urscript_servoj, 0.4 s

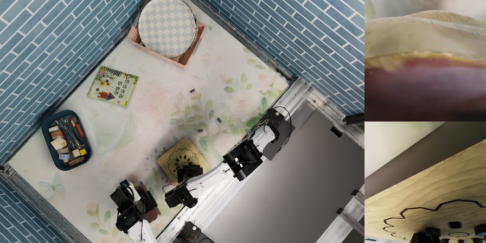R joints 71 128 96 -76 21 -56, 172 13 37, 25 -37 -90, 78 63 -4, 11. L joints -12 86 60 -65 0 7, 238 251 98, -2 1 -100, -34 -94 0, 74. Camera 239 -26 1283, 6 -7 -100, -80 -60 0
servoj([1.2475, 2.2352, 1.6795, -1.3194, 0.3615, -0.9763]) # right
rq_move(224) # right
servoj([-0.2158, 1.4932, 1.0426, -1.1426, 0.0030, 0.1279]) # left
rq_move(53) # left

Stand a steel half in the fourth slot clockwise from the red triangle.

servoj([1.2478, 2.2203, 1.6776, -1.3226, 0.3620, -0.9759]) # right
rq_move(192) # right
rq_move(163) # left
